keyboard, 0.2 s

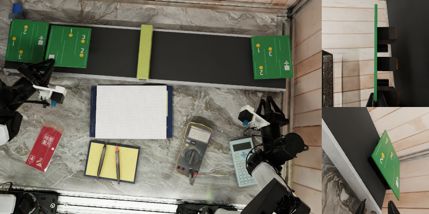R 335 897 121, 2 30 96, 45 -85 25, 26. L -356 842 236, 59 25 77, -10 97 -23, 3. Camera 981, -1 99 11, 100 1 0

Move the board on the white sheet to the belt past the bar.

R> d15 f1 w8 i1 q1 l2 L> a8 f10 w10 x3
